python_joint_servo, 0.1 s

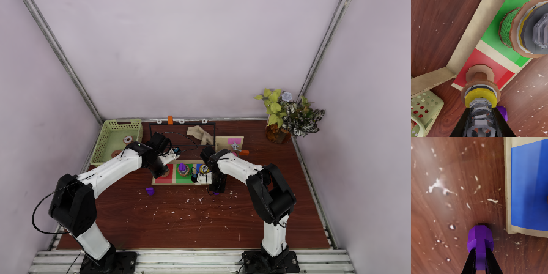R joints 35 108 73 -54 -1 -46, 283 -114 46, 0 1 -100, 99 -17 0, 8. L joints -28 100 77 -50 -9 29, 350 141 119, 33 0 -94, -78 -56 -27, 25. Camera -112 -68 900, 63 0 -77, -1 -100 -1
right.servo_j([0.607, 1.880, 1.281, -0.947, -0.015, -0.809])
right.gripper.move(0.008)
left.servo_j([-0.496, 1.746, 1.345, -0.872, -0.163, 0.500])
left.gripper.move(0.025)

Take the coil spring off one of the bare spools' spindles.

right.gripper.move(0.000)
left.servo_j([-0.496, 1.738, 1.356, -0.886, -0.164, 0.499])
left.gripper.move(0.000)
